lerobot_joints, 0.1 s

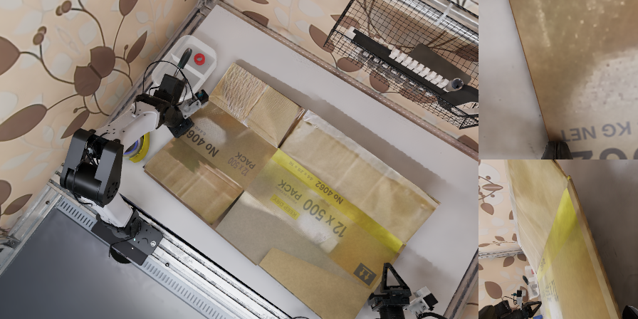R joints -43 79 22 0 -66 33, 273 -348 91, 78 52 -34, -27 -21 -94, 92. L joints 12 104 59 -33 7 31, 347 353 18, 23 -8 -97, -35 -94 -1, 0. Camera 157 21 1065, 17 12 -98, 54 -84 -1
{"right_j1.pos": -43.2, "right_j2.pos": 79.4, "right_j3.pos": 21.7, "right_j4.pos": 0.1, "right_j5.pos": -65.9, "right_j6.pos": 32.8, "right_grip.pos": 100, "left_j1.pos": 11.6, "left_j2.pos": 104.1, "left_j3.pos": 58.8, "left_j4.pos": -33.1, "left_j5.pos": 6.9, "left_j6.pos": 30.8, "left_grip.pos": 0}

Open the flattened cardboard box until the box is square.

{"right_j1.pos": -34.5, "right_j2.pos": 83.0, "right_j3.pos": 26.2, "right_j4.pos": 20.0, "right_j5.pos": -65.9, "right_j6.pos": 55.5, "right_grip.pos": 100, "left_j1.pos": 11.5, "left_j2.pos": 105.9, "left_j3.pos": 58.8, "left_j4.pos": -32.1, "left_j5.pos": 7.0, "left_j6.pos": 30.0, "left_grip.pos": 0}
